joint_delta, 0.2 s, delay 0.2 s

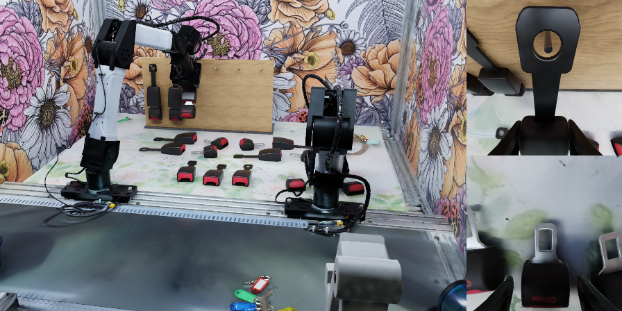R joints -3 37 17 -51 -5 -14, 134 -302 28, 30 6 -95, 18 -98 0, 67. L joints -19 108 93 -33 -14 -16, 497 169 200, 70 1 -71, 2 -100 0, 47. Camera -1079 -254 595, 91 16 -38, 17 -99 0

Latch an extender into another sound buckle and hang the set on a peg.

R499492477521502498501 L499514500502499500455
